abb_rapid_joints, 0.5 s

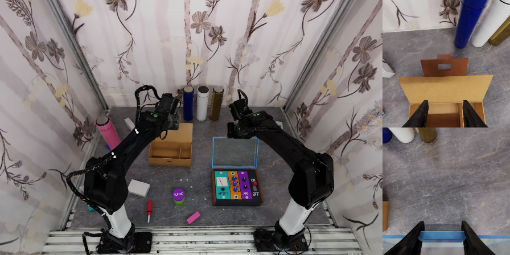R joints 23 103 92 -53 11 21, 413 -159 176, 46 -1 -89, -1 -100 0, 50. L joints -23 101 92 -41 -12 -15, 453 143 219, 67 -6 -74, -9 -100 0, 45. Camera -116 62 882, 62 -2 -78, -1 -100 1
T_ROB_R: MoveAbsJ [23.0,103.0,92.0,-52.8,11.0,21.5], vmax, fine, tool0;
T_ROB_R: g_MoveTo 50.2;
T_ROB_L: MoveAbsJ [-23.4,101.3,92.4,-40.9,-12.0,-15.4], vmax, fine, tool0;
T_ROB_L: g_MoveTo 45.2;

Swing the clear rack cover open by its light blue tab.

T_ROB_R: MoveAbsJ [23.0,103.4,91.9,-52.3,11.2,21.4], vmax, fine, tool0;
T_ROB_R: g_MoveTo 47.1;
T_ROB_L: g_MoveTo 44.1;
